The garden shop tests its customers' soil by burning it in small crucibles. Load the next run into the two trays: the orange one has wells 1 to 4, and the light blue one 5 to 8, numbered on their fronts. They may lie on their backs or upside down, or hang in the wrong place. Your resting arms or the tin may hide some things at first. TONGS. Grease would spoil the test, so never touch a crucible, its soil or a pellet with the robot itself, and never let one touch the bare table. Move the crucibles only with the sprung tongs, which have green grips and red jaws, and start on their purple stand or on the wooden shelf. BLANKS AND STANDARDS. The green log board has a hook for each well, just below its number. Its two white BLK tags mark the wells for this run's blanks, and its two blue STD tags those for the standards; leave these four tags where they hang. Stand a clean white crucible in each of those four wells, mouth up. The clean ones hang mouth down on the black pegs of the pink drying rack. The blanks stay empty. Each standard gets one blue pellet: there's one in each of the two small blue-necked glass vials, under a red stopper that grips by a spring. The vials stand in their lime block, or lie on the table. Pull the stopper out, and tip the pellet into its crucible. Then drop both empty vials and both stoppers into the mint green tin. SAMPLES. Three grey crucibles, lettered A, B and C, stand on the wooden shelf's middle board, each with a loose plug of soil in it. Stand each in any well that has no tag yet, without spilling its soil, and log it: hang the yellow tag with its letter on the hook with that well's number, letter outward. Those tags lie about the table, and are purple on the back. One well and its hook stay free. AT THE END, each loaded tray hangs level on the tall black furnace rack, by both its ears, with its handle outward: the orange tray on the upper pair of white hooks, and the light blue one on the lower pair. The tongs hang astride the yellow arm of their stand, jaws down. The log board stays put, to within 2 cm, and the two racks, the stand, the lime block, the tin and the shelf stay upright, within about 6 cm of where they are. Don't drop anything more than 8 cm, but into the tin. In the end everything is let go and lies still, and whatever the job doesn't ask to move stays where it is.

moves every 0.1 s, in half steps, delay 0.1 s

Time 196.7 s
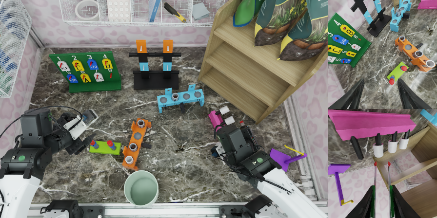C566 R576692309539560570448452571037 L440677311534573559564528428066

R506520500497502493500
R506520500497502493500
R510514498497502493500
R511510495498502494500
R511506495500502494500
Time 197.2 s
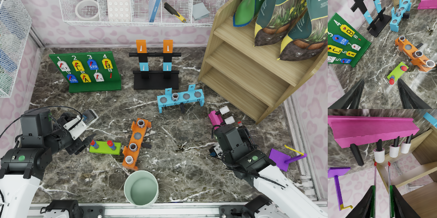C566 R576695310539560569448452571037 L440677311534573559564528428066

R512506493498502494500
R512506493497502493500
R512506493497502493500
R512504493497502493500
R510504494498502494500
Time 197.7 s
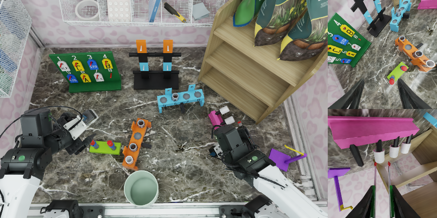C566 R576696310540560569448452571037 L440677311534573559564528428066

R509500496
R507500497
R504500498
hold
hold
